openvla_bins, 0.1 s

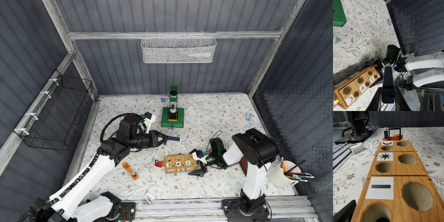R 118 289 866, -96 27 11, -14 -74 66, 92. L -8 120 712, 84 2 54, 53 -25 -81, 17. Camera 880, -1 -63 -77

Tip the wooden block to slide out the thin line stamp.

128 128 128 128 128 128 254 128 128 128 128 128 128 0
